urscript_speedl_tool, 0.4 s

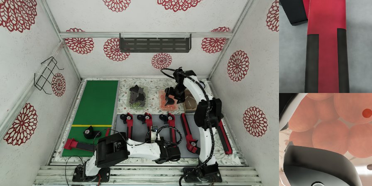R 218 771 564, -20 98 3, 94 20 -26, 80. L 76 832 324, -10 61 79, 99 1 12, 57. Camera 892, -1 77 63, 100 1 0

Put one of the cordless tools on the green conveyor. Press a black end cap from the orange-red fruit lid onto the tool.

speedl(in_tool([-0.001, 0.001, 0.026, -0.02, -0.03, 0.00]), a=5) # right
rq_move(39) # right
speedl(in_tool([-0.002, 0.000, 0.035, 0.00, 0.00, 0.00]), a=5) # left
rq_move(97) # left
